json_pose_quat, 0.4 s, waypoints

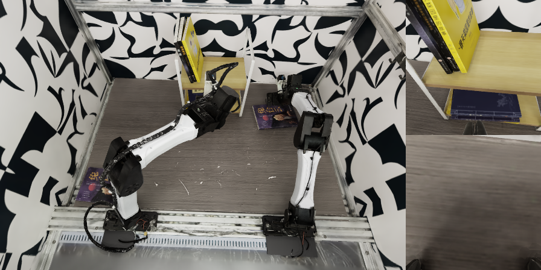R 627 -342 14, 57 9 -82, 14 -99 -1, 90. L 420 27 284, 92 13 -38, 13 -99 -2, 0. Camera -125 38 904, 50 0 -86, 3 -100 2
{"right": {"position": [0.627, -0.342, 0.014], "rotation": [0.025, -0.951, -0.065, -0.301], "gripper": 0.090}, "left": {"position": [0.420, 0.027, 0.284], "rotation": [0.047, -0.829, -0.050, -0.555], "gripper": 0.000}}

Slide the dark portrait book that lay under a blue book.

{"right": {"position": [0.607, -0.346, -0.014], "rotation": [0.023, -0.960, -0.052, -0.275]}}
